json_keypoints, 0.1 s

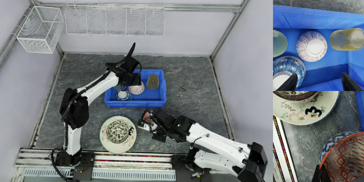R 131 -98 124, 19 35 -92, 97 -24 11, 4. L 416 10 139, 39 -27 -88, -3 -96 28, 73. Camera -104 -15 930, 50 1 -86, 3 -100 1
{"right": {"points": [108.1, -140.3, 234.5, 119.6, -95.5, 123.1, 142.5, -101.1, 125.8]}, "left": {"points": [369.5, 42.4, 245.2, 414.7, -34.3, 152.3, 417.6, 55.0, 126.5]}}

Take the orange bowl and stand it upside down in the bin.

{"right": {"points": [126.8, -142.5, 261.8, 141.3, -69.8, 166.9, 160.7, -74.7, 168.3]}, "left": {"points": [354.0, 71.8, 266.0, 400.2, -30.2, 202.1, 408.5, 49.1, 151.4]}}
